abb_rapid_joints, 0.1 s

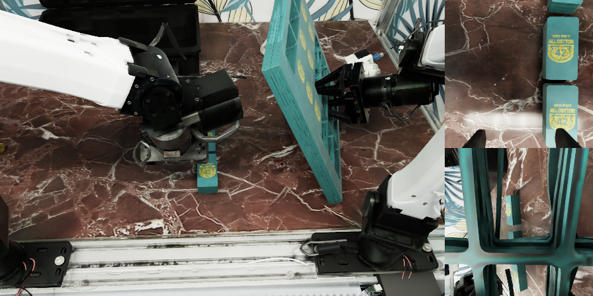R joints -21 85 42 -38 -63 1, 277 -250 114, 37 81 -46, -8 -46 -88, 50. L joints -72 97 65 -51 -25 -71, 170 25 87, 42 2 -91, 3 -100 -1, 61. Camera -201 -38 563, 62 -3 -78, -4 -100 1
T_ROB_R: MoveAbsJ [-20.9,84.7,41.6,-37.9,-62.9,1.4], vmax, fine, tool0;
T_ROB_R: g_MoveTo 49.8;
T_ROB_L: MoveAbsJ [-71.5,96.6,65.1,-50.9,-25.3,-71.0], vmax, fine, tool0;
T_ROB_L: g_MoveTo 61.3;

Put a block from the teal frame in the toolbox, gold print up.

T_ROB_R: MoveAbsJ [-21.7,83.9,41.7,-41.4,-60.6,-5.0], vmax, fine, tool0;
T_ROB_R: g_MoveTo 6.7;
T_ROB_L: MoveAbsJ [-73.1,101.3,69.7,-51.3,-25.6,-73.5], vmax, fine, tool0;
T_ROB_L: g_MoveTo 62.2;
